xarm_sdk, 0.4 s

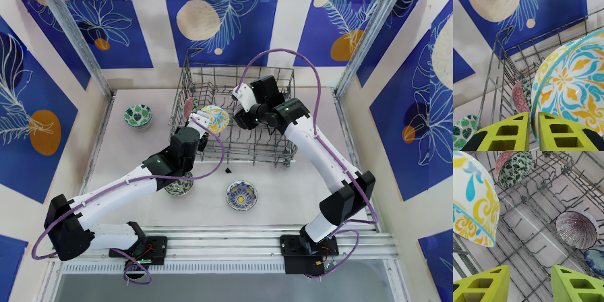R 372 -69 297, 56 43 -71, 68 -72 11, 30. L 339 85 303, 96 -11 -25, -19 -91 -36, 4. Camera -160 -20 960, 51 1 -86, -1 -100 -1
right.set_servo_cartesian([371.8, -68.7, 297.0, 171.6, -43.9, 49.4])
right.set_gripper_position(276)
left.set_servo_cartesian([338.7, 85.3, 303.0, -125.2, -64.2, -63.8])
left.set_gripper_position(38)

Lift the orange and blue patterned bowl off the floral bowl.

right.set_servo_cartesian([347.5, -66.9, 308.8, 173.6, -42.9, 50.4])
right.set_gripper_position(273)
left.set_servo_cartesian([343.6, 78.4, 327.1, -115.7, -68.6, -72.1])
left.set_gripper_position(2)
